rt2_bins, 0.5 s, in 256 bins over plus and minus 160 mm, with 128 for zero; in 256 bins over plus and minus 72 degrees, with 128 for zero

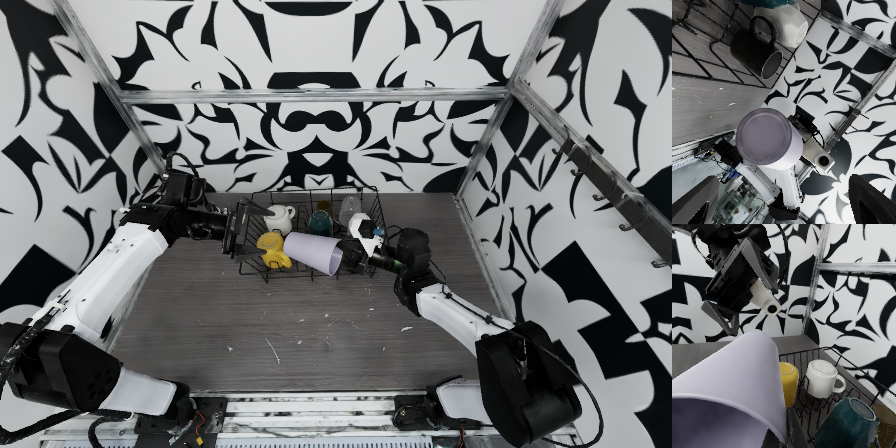R 327 -64 260, 38 93 0, 92 -37 14, 5. L 333 104 288, 16 -89 -42, 56 -27 78, 92. Camera -52 -56 802, 62 -1 -78, -1 -100 1

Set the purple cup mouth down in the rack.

0 129 128 127 128 128 128 255 128 128 128 129 128 128 11
